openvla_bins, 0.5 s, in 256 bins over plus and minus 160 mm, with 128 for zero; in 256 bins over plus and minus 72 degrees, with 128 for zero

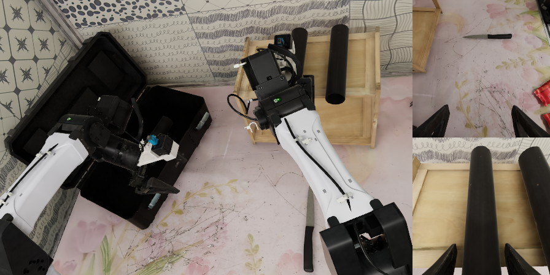R 185 -109 803, 36 -31 88, 93 1 -38, 60. L -66 80 818, 87 38 30, -19 84 -51, 75. Camera 866, -30 -53 -79

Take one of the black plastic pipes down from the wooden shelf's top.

128 128 126 128 128 129 0 128 128 128 128 128 128 205
